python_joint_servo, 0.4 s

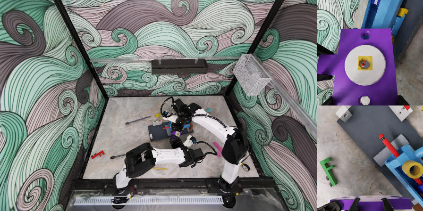R joints 37 108 97 -64 -12 -21, 308 -26 158, 8 31 -95, 87 -48 -9, 26. L joints -74 117 81 -48 -66 -12, 248 -28 116, 89 21 -41, -31 -40 -86, 72. Camera -114 61 905, 64 1 -77, -1 -100 -2
right.servo_j([0.651, 1.882, 1.693, -1.124, -0.211, -0.367])
right.gripper.move(0.026)
left.servo_j([-1.299, 2.043, 1.410, -0.836, -1.149, -0.215])
left.gripper.move(0.072)

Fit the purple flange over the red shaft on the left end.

right.servo_j([0.653, 1.879, 1.690, -1.124, -0.209, -0.366])
right.gripper.move(0.000)
left.servo_j([-1.299, 2.043, 1.410, -0.836, -1.148, -0.215])
left.gripper.move(0.086)
